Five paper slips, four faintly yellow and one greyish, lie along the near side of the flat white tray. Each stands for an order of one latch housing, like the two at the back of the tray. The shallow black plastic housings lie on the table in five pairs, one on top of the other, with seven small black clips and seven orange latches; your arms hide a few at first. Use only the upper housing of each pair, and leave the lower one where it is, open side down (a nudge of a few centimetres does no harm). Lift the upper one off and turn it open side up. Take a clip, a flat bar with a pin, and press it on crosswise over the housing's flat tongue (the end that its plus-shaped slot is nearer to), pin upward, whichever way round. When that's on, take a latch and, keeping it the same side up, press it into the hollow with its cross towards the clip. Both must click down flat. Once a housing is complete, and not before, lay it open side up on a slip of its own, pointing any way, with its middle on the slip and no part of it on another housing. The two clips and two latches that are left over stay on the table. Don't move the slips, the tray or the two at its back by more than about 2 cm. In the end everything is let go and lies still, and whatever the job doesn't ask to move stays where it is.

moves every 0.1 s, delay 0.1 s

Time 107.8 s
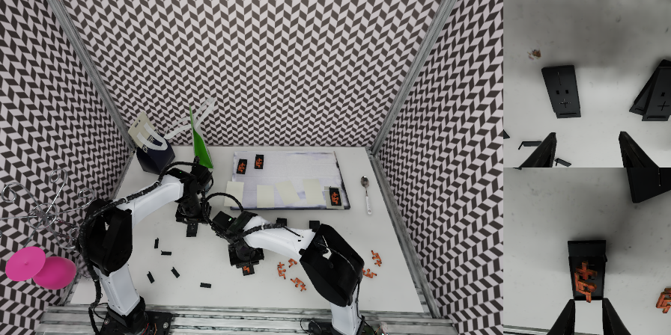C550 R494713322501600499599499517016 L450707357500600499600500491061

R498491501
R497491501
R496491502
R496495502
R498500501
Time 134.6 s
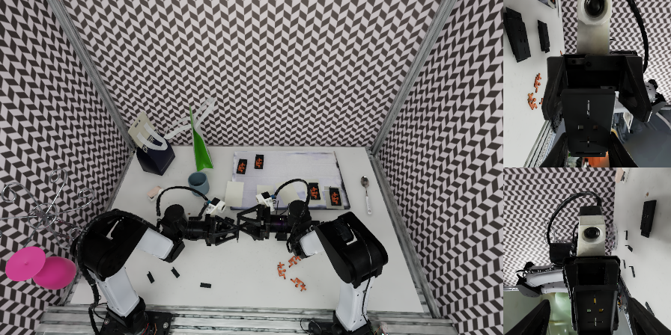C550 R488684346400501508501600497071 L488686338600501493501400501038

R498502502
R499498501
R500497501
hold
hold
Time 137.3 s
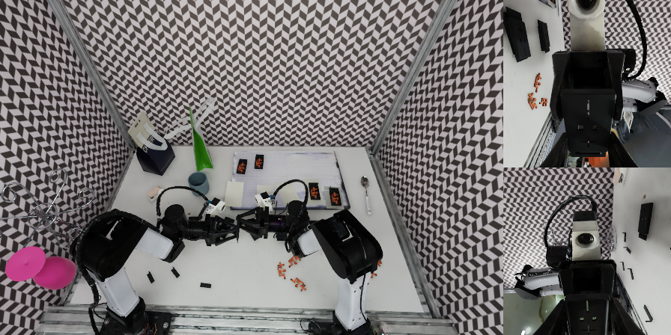C550 R487686347400501509501600497038 L488686338600501493501400501038

R500499499501500500507
L500501501500500500524
L500501501500500500524
L500501501500500500515
R500497501
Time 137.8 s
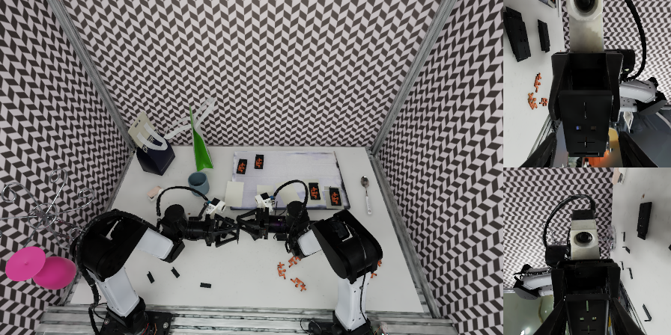C550 R487686346400501509501600497038 L488686338600501493501400501061

R500497501
R500498501
R504498501 L496501501
R508497501 L492501501
R516498500499500499500 L482501502
R521499498499500498500 L473501501
R521502498497503493500 L466501498499500502500
R515506497495504489500 L466500493500501504500
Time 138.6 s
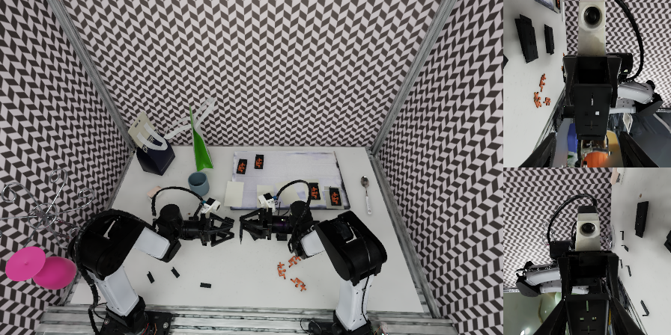C550 R490686346400503510502600497038 L482687340600502496502400504062

R509512494491506483500 L470501488498500510500
R507520495488509479500 L474508485495498515500
R507529496485511475500 L477518482489496520500
R506533495484511473500 L478526482485494523500
R506532496484512472500 L477530484483491526500
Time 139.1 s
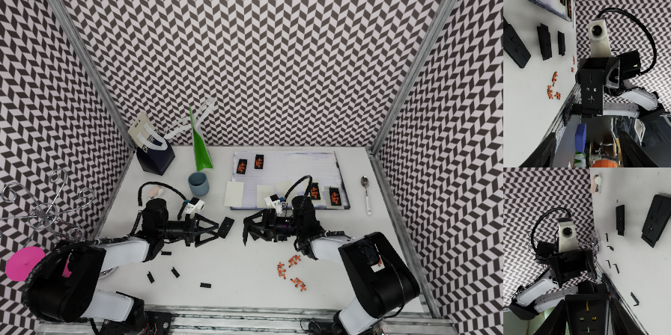C550 R493687344404522517520597488038 L472685338599514501514401502062

R508530496484512472500 L476530483483490527500
R509527496485513472500 L475528482484490527500
R511526496485513472500 L474526483484490526500
R512525495486513472500 L473523484485489526495
R512523495486513472500 L473520485486489526495
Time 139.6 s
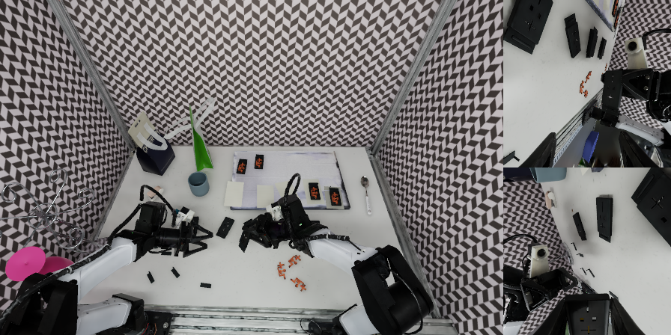C550 R494695341418553521546583469038 L464693334589544509542411519061

R513522495486513472500 L473518485487489526494
R513520495486514473500 L474517484487489526494
R515522495485515472500 L474517484487489526494
R516527493484515472500 L474517483487489526494
R517529492483516471500 L473516484487488526494
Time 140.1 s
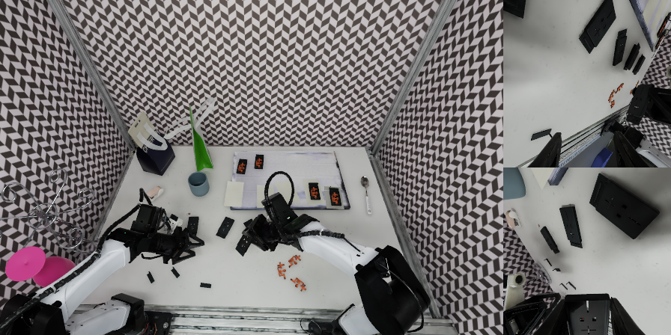C550 R495699339440577521563562454038 L455700330570570513563430534050

R518528491484516471500 L472515484487487526494
R518525491485516471500 L471514484487487525494
R518524491485516471500 L471513484488486525494
R519523490485516470500 L471512484488486526494
R520523490485516470500 L471512484488486526495
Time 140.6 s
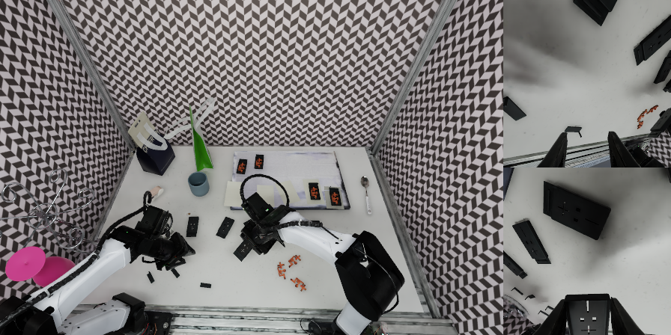C550 R496706336468594513571533437038 L446705326545589511576456549039

R521522489486515472500 L469512484488485527500
R521520488488514474500 L468513484488485527500
R520522489491511479500 L470511484489486525500
R518522491493508484500 L474508486490488521500
R516521494495506488500 L478504488492489518500
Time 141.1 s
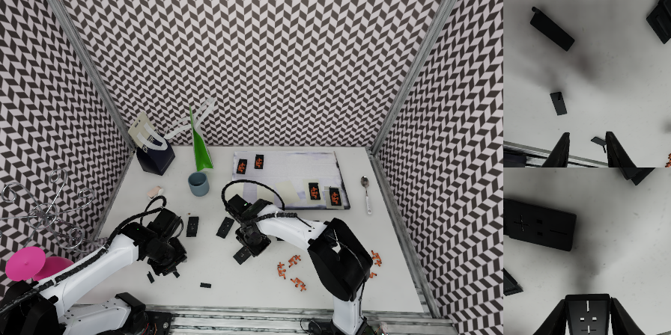C550 R497712335492600504568508427038 L439710322517598505577484561036

R514516496496505491500 L483501490494492513500
R512516496497504493500 L486500491495493511500
R511517496497504493500 L487499492495494509500
R512518496497504493500 L488499491495495508500
R512519496497504493500 L490498492496497507500
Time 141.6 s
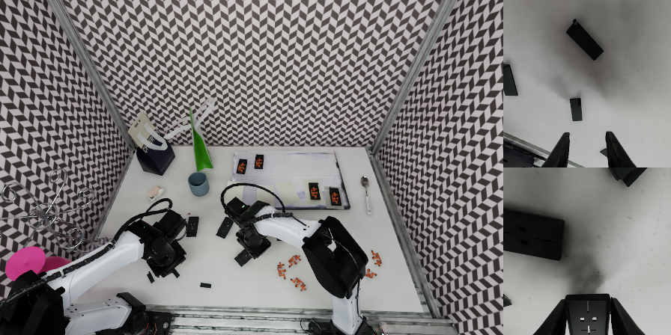C550 R498715334495600502566505425038 L435712321505600502574495567036

R512520495497504493500 L491498492496497506500
R511518496497503494500 L493498492496498505500
R511518496497503494500 L493498492496498504500
R511515496497503494500 L493497492496498504500
R511513496497503494500 L493497493496498504500
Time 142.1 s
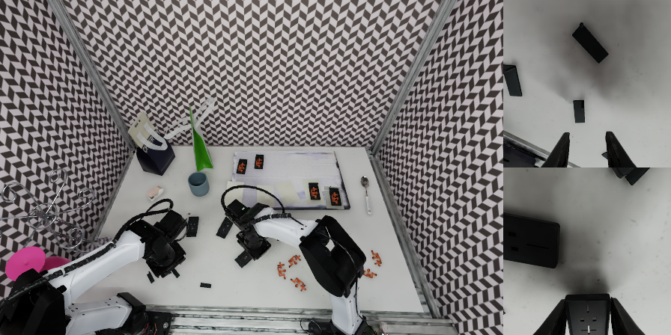C550 R498718334495600503566505425038 L434712321503600502573496568036

R511512496496503493500 L494497493497498504500
R511512495496503493500 L496499495498499503500
R512512495496503493500 L497500496
R511510495497503494500 L498500498
R510508496497503494500
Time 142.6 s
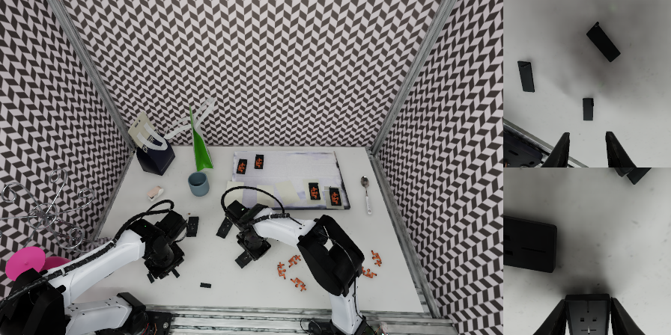C550 R498719334496600502566504425038 L433711319499600499572501569036

R509505496498502496500
R507503497498502497500
R504501499
R502500499
hold
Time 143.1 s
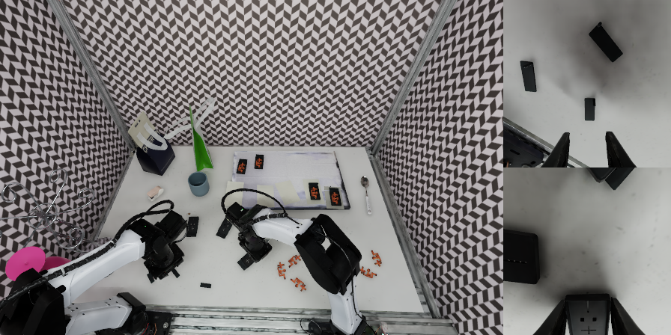C550 R500721333500600500564500423038 L432711319499600499572501569036

hold
L502504501
L502508501
L502514501
L501519499
L501520497
L501517499
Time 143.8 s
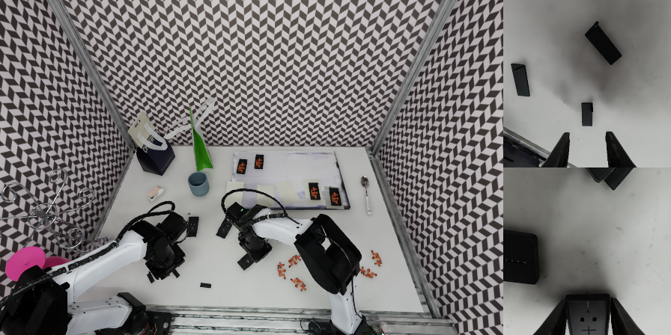C550 R500721333500600500564500423038 L433714319499600499572501569036

L501514500
L501512500
L500513498
L500513498
L499513497
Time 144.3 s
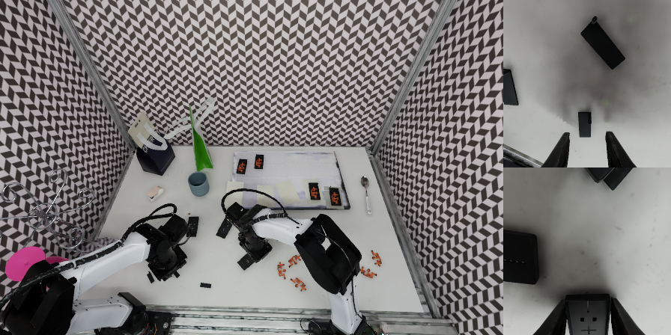C550 R500721333500600500564499423038 L433718319500600500572500569036

L499511498
L499508498
L499507497
L499506497
L498506496
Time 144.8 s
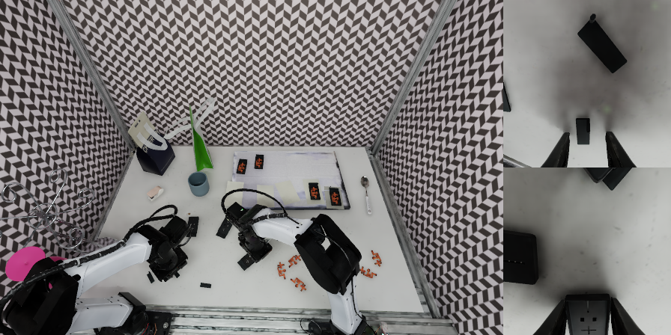C550 R501721333501600499564499423038 L434720320500600501572499569036

L498505496
L498504496
L499502498
hold
hold
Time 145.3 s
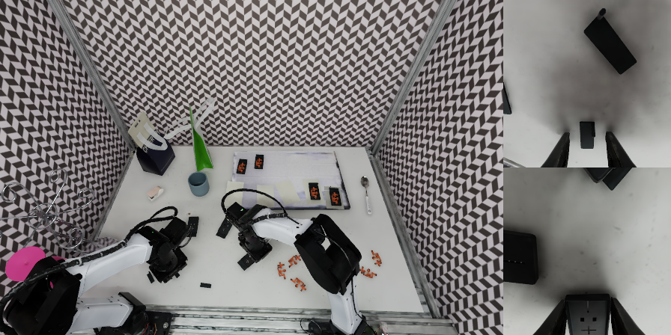C550 R501721333501600499564499423038 L433721319499600500572501569036

hold
R500500500500499500504 L500502500
L500504499
R500500500500500500517 L500504500500501500494
R500500500500500500517 L500504499500500500494
R499500501501500500511 L500503499499500500489
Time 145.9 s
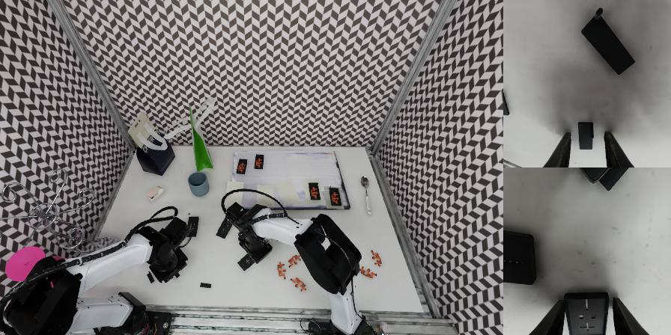C550 R501721332502600498564498423048 L433721319500600500572500569032

R497501504 L499503498499500500489
R496501504 L498503498499500500489
R497501505 L498503497499500500489
R498501504 L499503497499500500490
R498501504 L499503497499500500492
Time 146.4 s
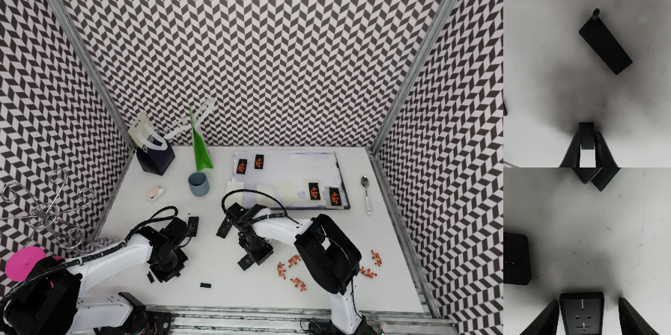C550 R501721332502600498564497423054 L434721319500600500572500569013

R498501503 L499503498499500500494
R498501503 L499503498499500500495
L499503498499500500495
R503496498 L499500498499500500504
R502492498 L499496498
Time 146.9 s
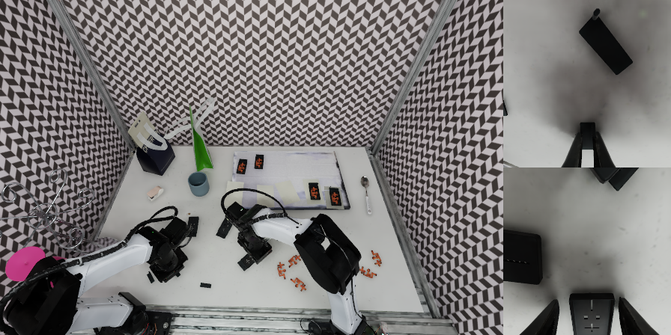C550 R500721333500600500564500423054 L434721319500600500572500569012

R502481498 L499485498
R502469498 L499473498
R507459498499499500500 L503462499
R512454496499498500500 L507454502
R525458493499494500500 L516462500
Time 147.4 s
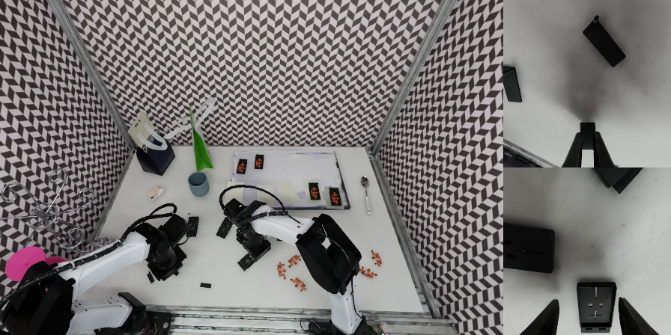C550 R500716334501600500564500423054 L434715320500600500572500569012

R534464493499491500500 L522472498
R544475493499488500494 L530485497498500501500
R550486489498486499494 L535493500
R546492488497486498494 L534496502
R543492490498484499500 L538496506501496499500
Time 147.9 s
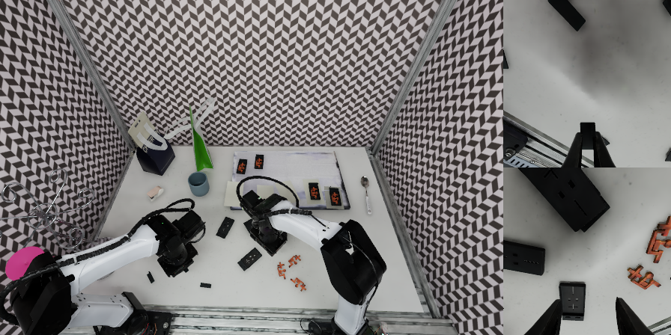C550 R513709334501600500570500429048 L444709319498600498575502566012

R542492492499483501500 L542495509502496498500
R546492492500482501500 L547496510502497497500
R532491494501485502500 L536496509502497497500
R530491495501485502500 L536496508502497497500
R533493496501484502500 L538496507502497497500
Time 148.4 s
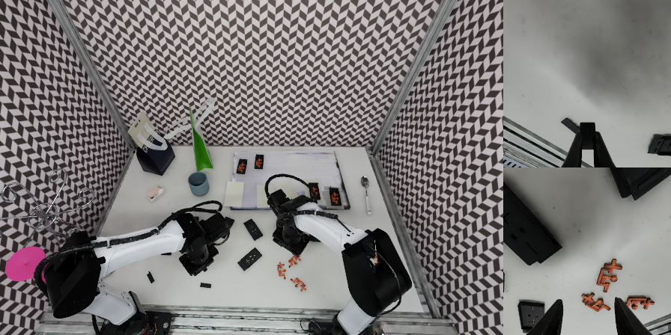C550 R530709332502600498579497439046 L459710320497600498575503566012

R541494494501483502500 L547497508502499498500
R532493495501486502500 L536497507501498498500
R530493495501484502500 L533496506501498498500
R532494495501483502500 L532496506501498498500
R539496493501482502500 L538496505
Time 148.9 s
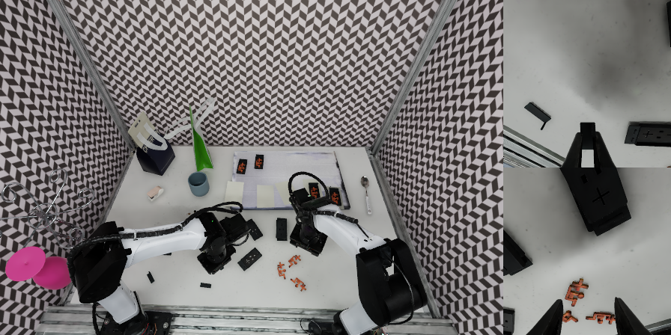C550 R543710332502600499587498451046 L472711321498600499575502566012

R530494494501486502500 L529497503
R528493495501484502500 L523497503
R530494495501482502500 L520496503
R538496493501482502500 L524496503
R529495493501485502500 L518496501
